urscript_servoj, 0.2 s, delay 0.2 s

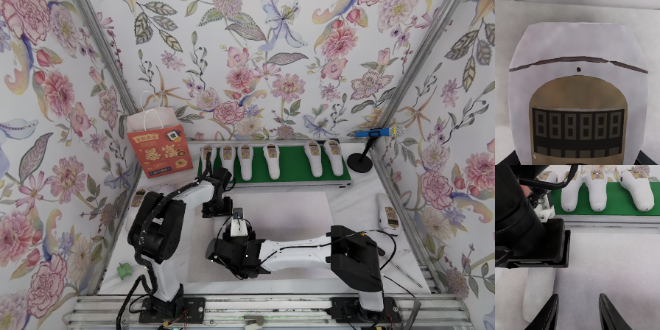R joints 77 114 76 -20 57 55, 237 101 108, 88 9 -47, 9 -100 -3, 40. L joints -22 105 66 -43 -1 -25, 328 177 23, 14 -4 -99, 7 -100 5, 66. Camera -136 62 875, 64 1 -76, 0 -100 -1
servoj([1.3428, 1.9896, 1.3322, -0.3436, 0.9880, 0.9617]) # right
rq_move(146) # right
servoj([-0.3850, 1.8356, 1.1604, -0.7530, -0.0204, -0.4406]) # left
rq_move(75) # left

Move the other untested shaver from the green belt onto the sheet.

servoj([1.1707, 1.9162, 1.2564, -0.2549, 0.7399, 0.7791]) # right
rq_move(121) # right
servoj([-0.3759, 1.8164, 1.1467, -0.7464, -0.0299, -0.3998]) # left
rq_move(36) # left
